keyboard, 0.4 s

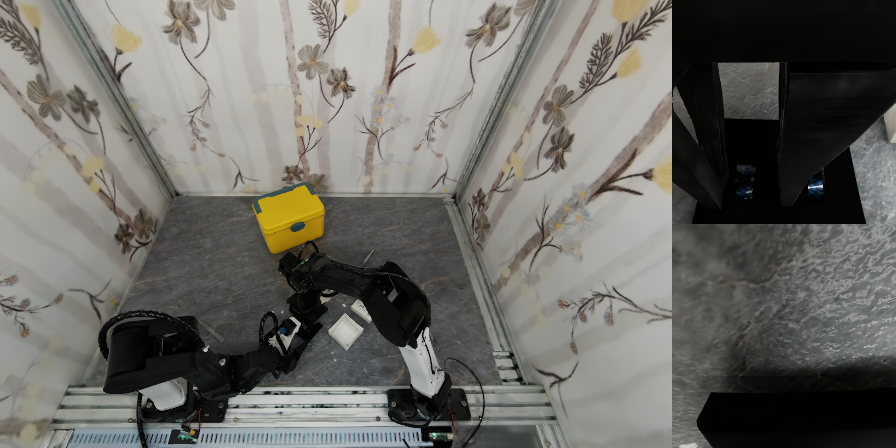R -84 859 332, -19 95 -24, 77 -1 -63, 23. L -97 868 297, 56 46 69, 77 1 -64, 59. Camera 888, 1 77 64, 100 -1 0

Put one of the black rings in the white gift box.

R> x5 L> x6
